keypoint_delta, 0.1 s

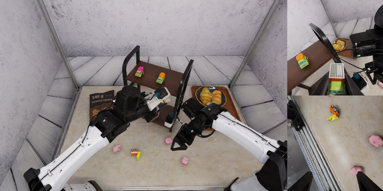R 149 714 349, -51 85 -15, 48 42 77, 74. L 72 505 425, 77 29 57, 48 33 -81, 24. Camera 893, 0 74 67, 100 0 0

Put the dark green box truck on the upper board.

R504552494565548500569509523 L533491542461475563452495533
